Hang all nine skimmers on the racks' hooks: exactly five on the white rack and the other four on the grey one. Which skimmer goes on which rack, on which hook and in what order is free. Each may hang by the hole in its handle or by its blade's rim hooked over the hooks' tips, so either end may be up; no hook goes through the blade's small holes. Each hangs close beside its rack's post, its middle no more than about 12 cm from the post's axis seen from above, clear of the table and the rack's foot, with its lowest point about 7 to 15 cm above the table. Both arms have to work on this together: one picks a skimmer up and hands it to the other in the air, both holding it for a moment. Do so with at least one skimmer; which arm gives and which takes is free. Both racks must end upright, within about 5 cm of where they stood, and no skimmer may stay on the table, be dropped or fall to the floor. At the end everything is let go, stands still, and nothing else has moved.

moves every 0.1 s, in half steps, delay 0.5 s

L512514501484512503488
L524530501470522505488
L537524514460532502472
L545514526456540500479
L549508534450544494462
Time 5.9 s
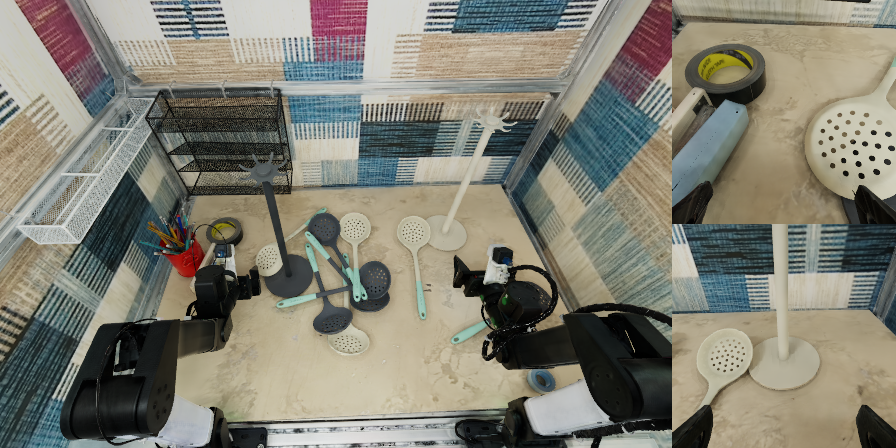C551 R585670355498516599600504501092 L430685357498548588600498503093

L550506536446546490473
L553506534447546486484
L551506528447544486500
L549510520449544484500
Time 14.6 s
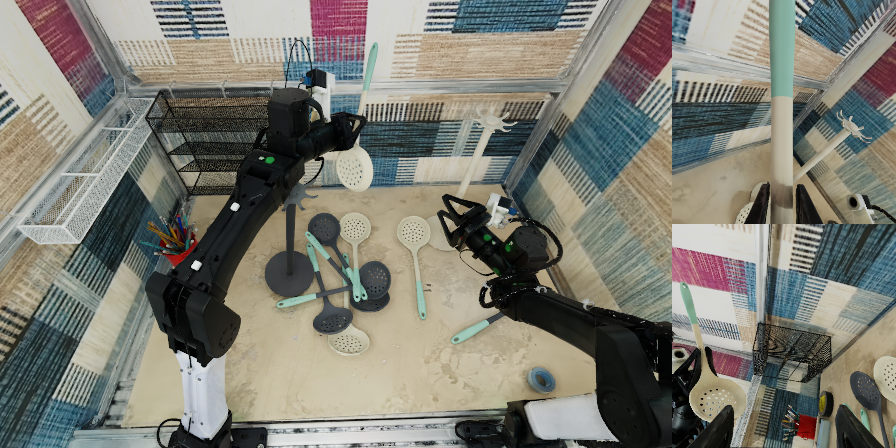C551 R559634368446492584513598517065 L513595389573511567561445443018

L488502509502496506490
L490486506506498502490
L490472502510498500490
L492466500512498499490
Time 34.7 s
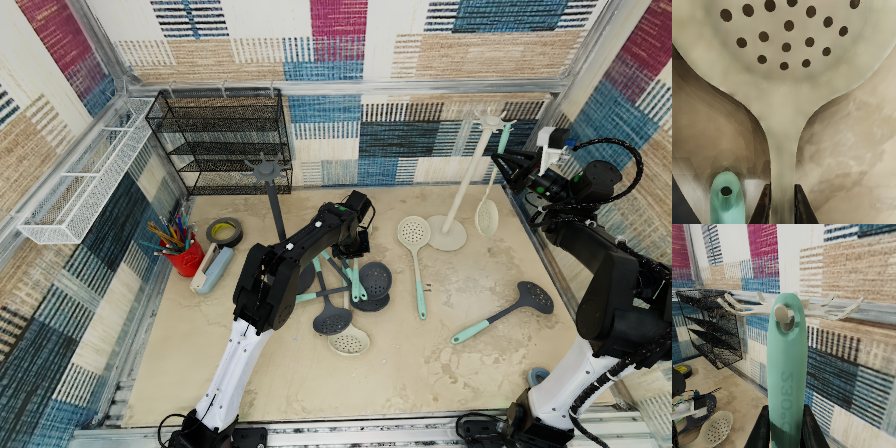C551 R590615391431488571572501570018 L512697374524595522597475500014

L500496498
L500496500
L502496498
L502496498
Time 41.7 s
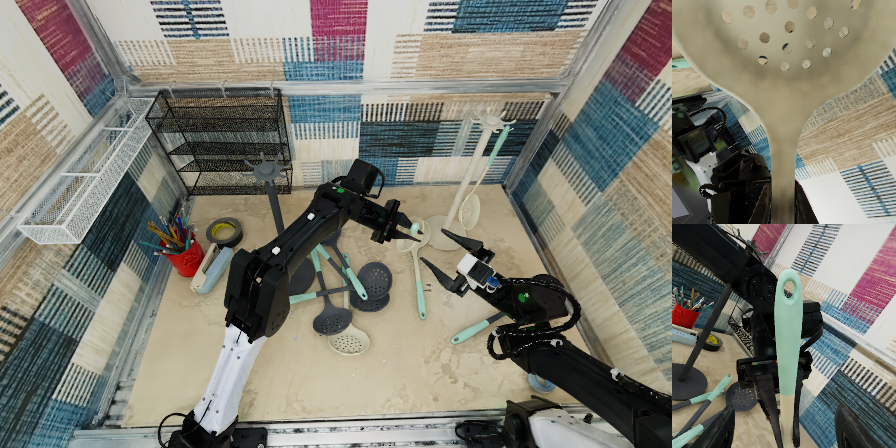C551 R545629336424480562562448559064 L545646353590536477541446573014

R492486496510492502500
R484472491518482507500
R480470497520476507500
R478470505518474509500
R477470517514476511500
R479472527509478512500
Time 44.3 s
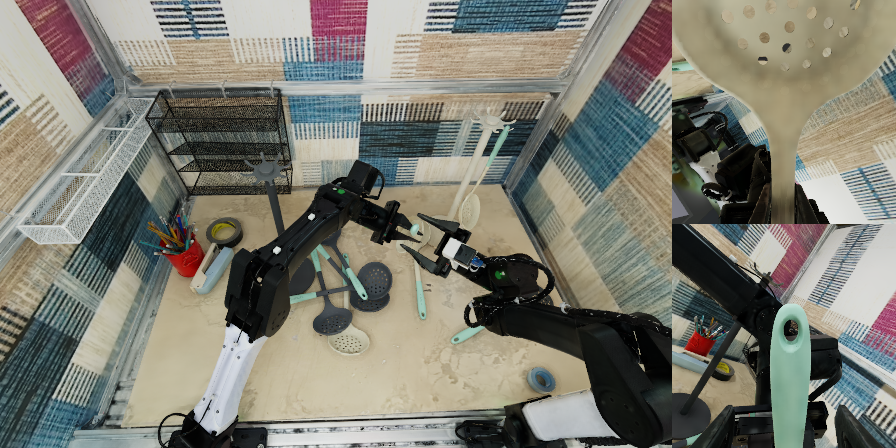C551 R535626343415471544552446566055 L545647354590536477541446574014

R500496498502500500482
R500496498
R500496498
R500496498
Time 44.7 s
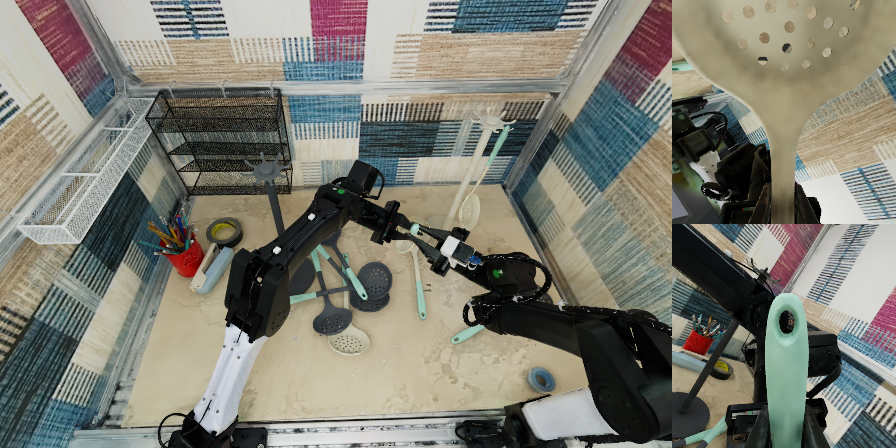C551 R535626344415471545553447566018 L545647354590536477541446574014

R500496498
R500496498
R500496498
R500496498
R500496498
R500496498
R500496498
R500496498
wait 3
L500498500500500500520
L502496500500500498520
R512502493498498502490 L482496497496502502517
R525508485494496502490 L462498492492502506500
R556516500480508501490 L441512511503496520500
R581528514466520502490 L428520533517490533500
R590494536470536501490 L444544540532484549500
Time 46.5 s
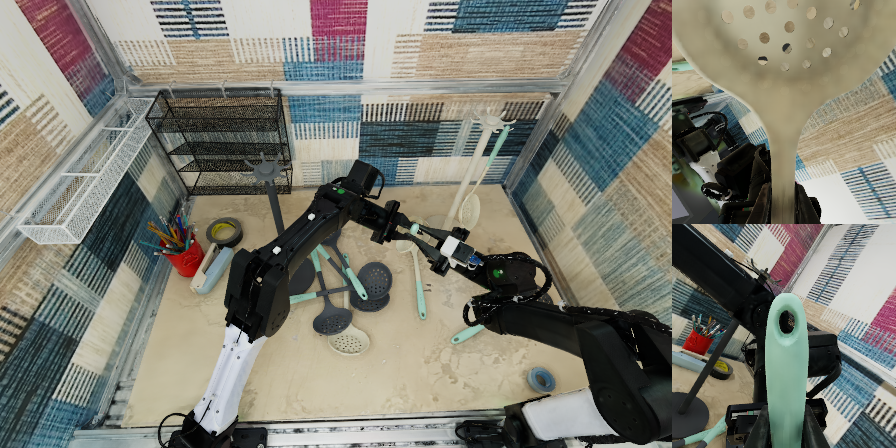C551 R535626344415471545553447566018 L545647354590536477541446573024

R584462552476544501490 L468580535541484564500
R561434561474542505490 L493614518545486576500
R551416572474544507490 L512622503548490580500
R551432570459544512490 L514616503552492582500
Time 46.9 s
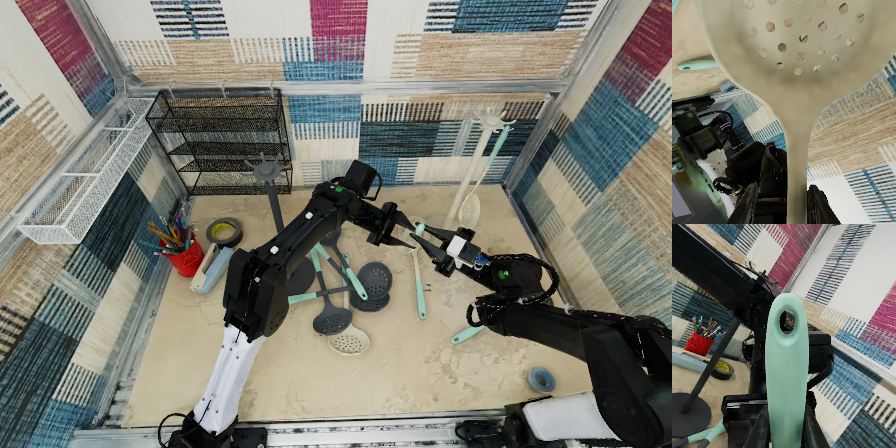C551 R539625343416472547554449566018 L542647353589540476543447573033

R553456564447546516490 L503612512554488582500
R562492557435548519490 L487600523558486581500
R566512551429550523490 L475594529560486581500
R572534545425552525490 L461592518547496576495
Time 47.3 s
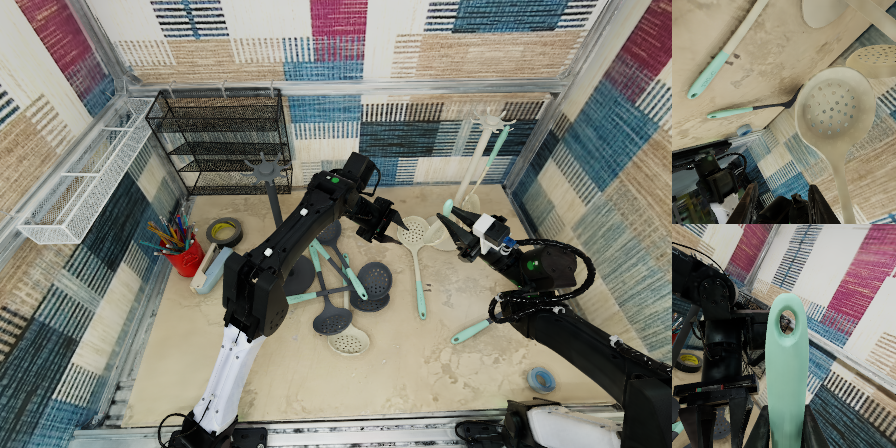C551 R550612348428472563568453557018 L538652357577564494552443564033

R574546543423554525490 L450590506531506571495
R580558540425558523490 L398588540513504565500
R586564538427560521490 L353588574501498560500
R588572542431562517490 L328586594501494562500
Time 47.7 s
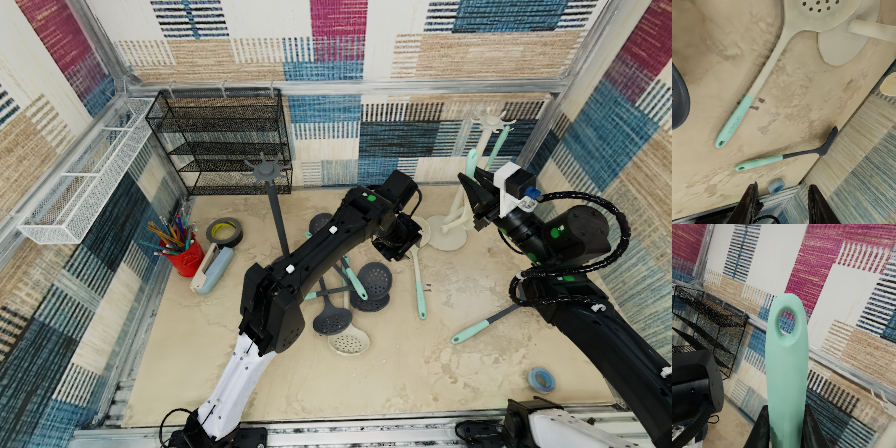C551 R557596355446478581583466545018 L543660353552584516570448548033

R588578546435560515490 L319588598505494568500
R574566557451550514490 L345588573501500566500
R557546565469540513490 L370586552495504560500
R533558568478526509490 L394580537492504548500
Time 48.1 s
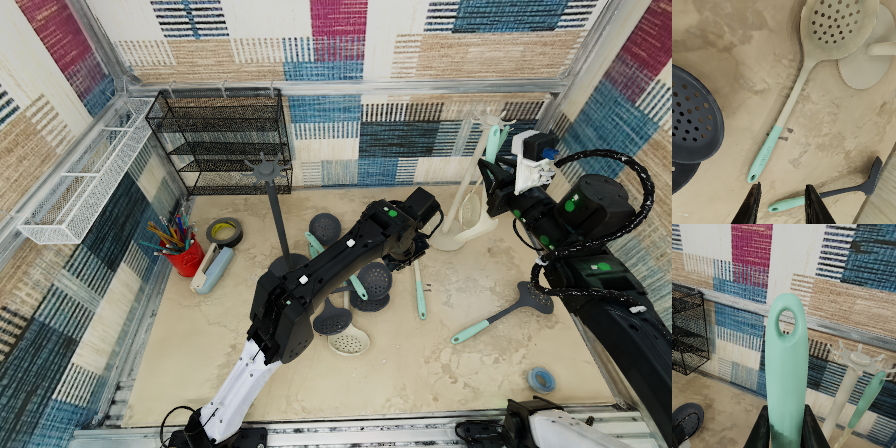C551 R568594360471499596595487528018 L539666352530591529584460537029

R517574565482516505490 L402570538492500540500
R510562544488508505490 L427554529493498530500
R505540528494504506490 L449550516493498524500
R503520516 L470548505493500520500
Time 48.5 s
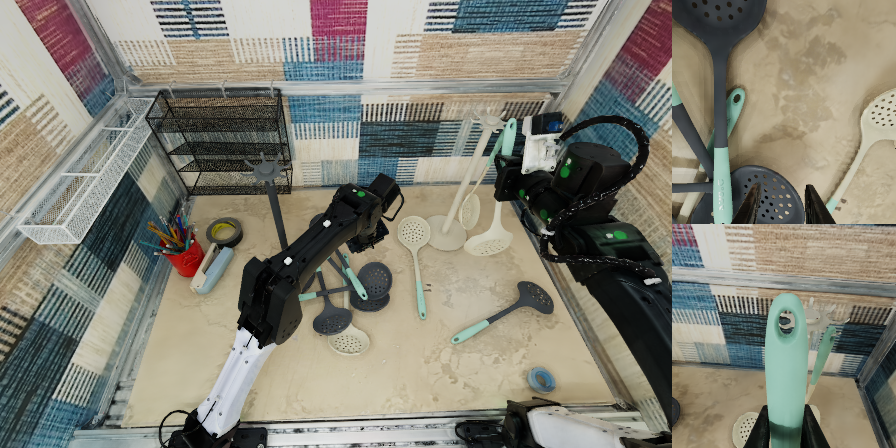C551 R578599367497523597600497504018 L514672368507594534589479540029

R503516514 L480542501493500518500
R501516514 L482542501493500516500
R501516514 L482542501493498516500
R501516514 L484536499495498514500
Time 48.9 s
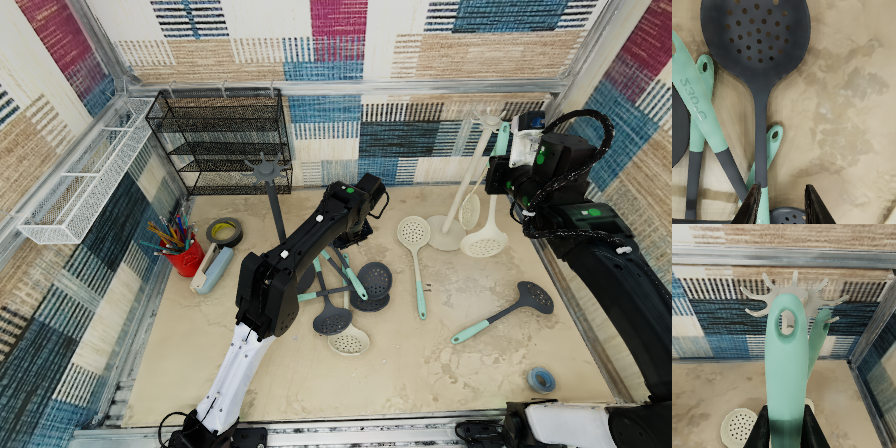C551 R581606375505532595600498495018 L504676373496594533591490540029

R501516512 L488520499498498510500
R500512508 L494502502
R498504502
hold
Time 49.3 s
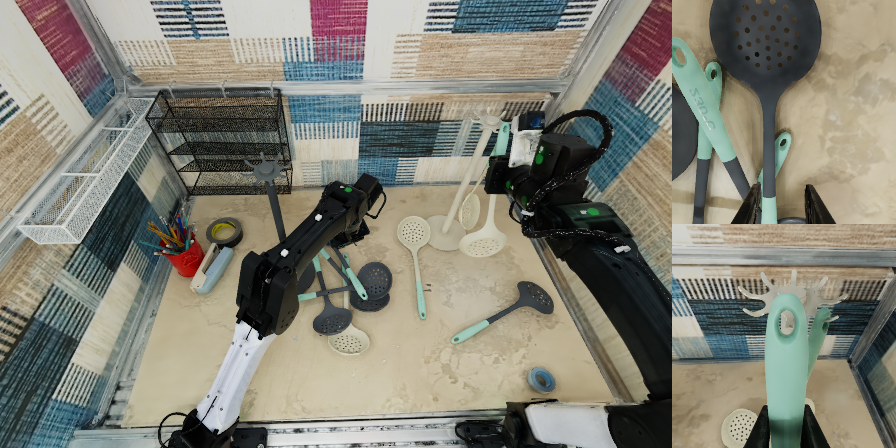C551 R581606375506531595600499495018 L502678373494595532592493539029

hold
hold
hold
hold
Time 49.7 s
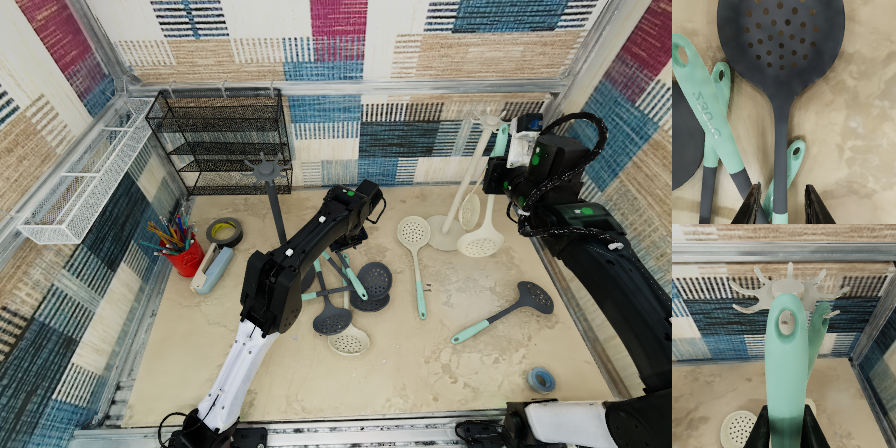C551 R582609377506532594600500493018 L500681373488595530592499540029

hold
hold
R500502508502500502490 L502506504
R499504516504502506490 L502512506502502502500
R499510522504502506490 L502518510
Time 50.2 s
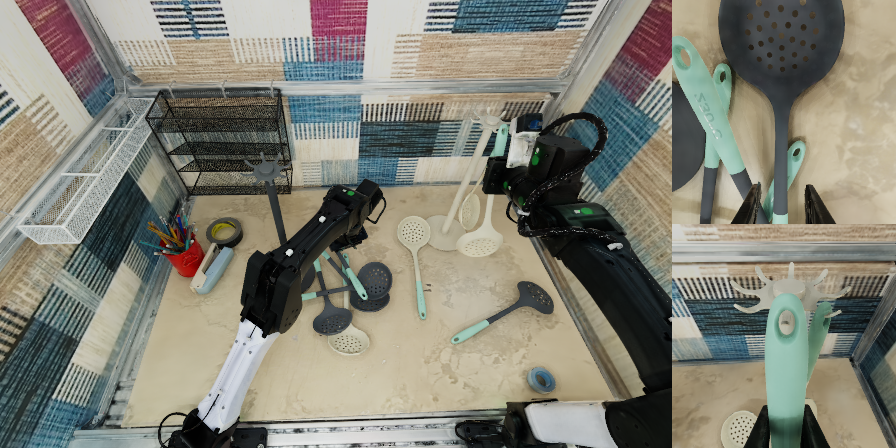C551 R581609377506532595600500494018 L500681374488595530592499540029

R497518524502502506490 L501522512502504504500
R499522522 L501528512502504504500
R499522520 L501530514502504504500
R497518522 L501530514
R493516524500498502490 L501534514
R491512522502488500490 L497536512502504504500
R489508518504480500490 L494540510
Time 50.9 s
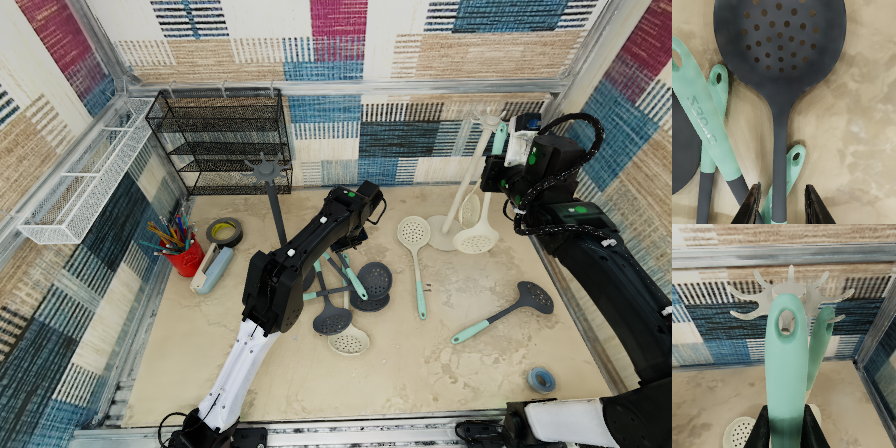C551 R581610379506531595600502493018 L500684374487594530592500540029

R496500510508474498490 L490540508498504506500
R498500506508470496490 L488538505
R498502504508468496490 L488536505
R496498502508468496490 L486532503498500504500
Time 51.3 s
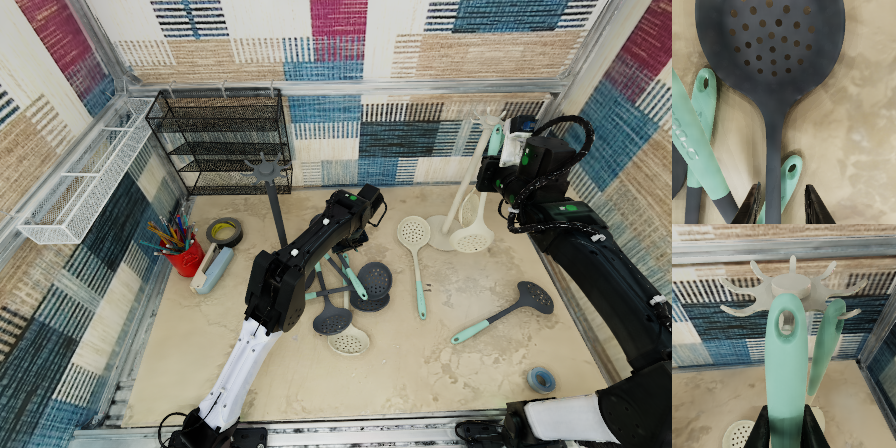C551 R581613382505531595600503494018 L501687376487594531592500539029

R496496502508468496490 L488524505
R494496502510466494490 L488522503
R496500502510466494490 L486524503498500504500
R496504504508466496490 L482524501496500504500
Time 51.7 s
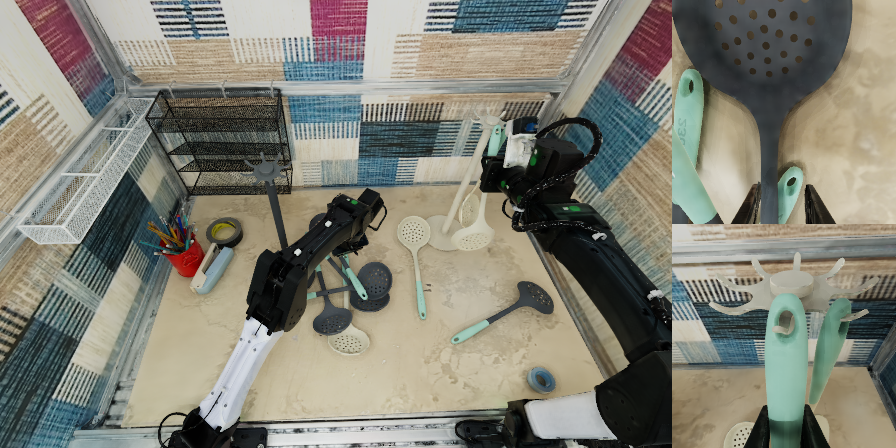C551 R582614384496529596600505503018 L501692376486594531593501538029

R496506506508464496490 L482524499496500504500
R494506504508464496490 L482524499496500504500
R494504504508464496490 L482524499496500504500
R494500504508464496490 L482524499496500504500
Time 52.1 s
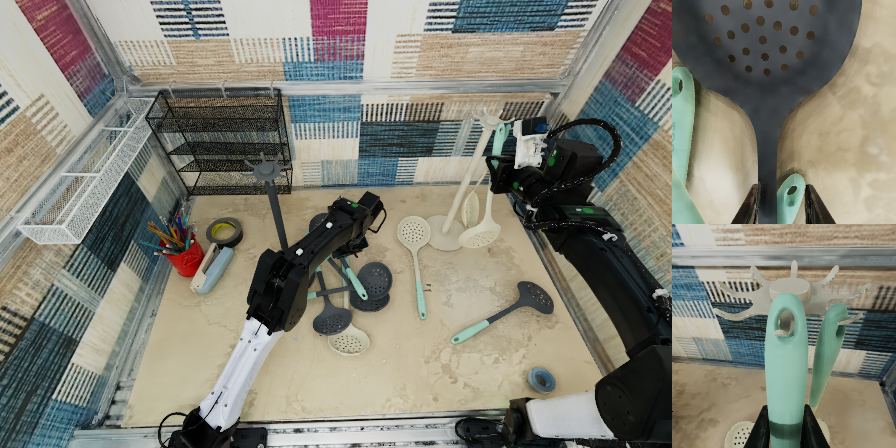C551 R585613384483525595599505516018 L501694376486594531593502537029

R496496504510462498490 L482524499496500504500
R496492504510462498490 L482524499496500504500
R496486504512460499490 L482524499496500504500
R496486504512460499490 L482524499496500504500
